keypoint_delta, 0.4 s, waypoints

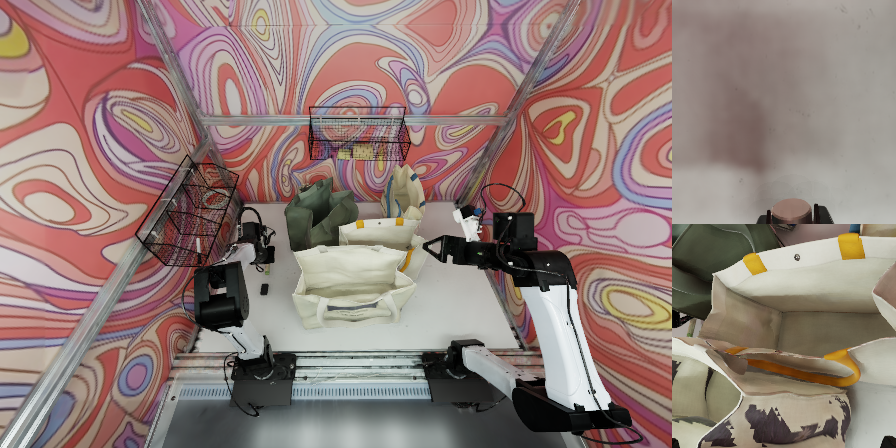R 275 545 359, -54 62 57, 83 50 25, 92. L -291 834 508, -2 91 42, 100 0 5, 17. Camera 893, -1 77 63, 100 1 0

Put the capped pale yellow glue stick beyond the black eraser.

R500500500 L501529496494504492505504493
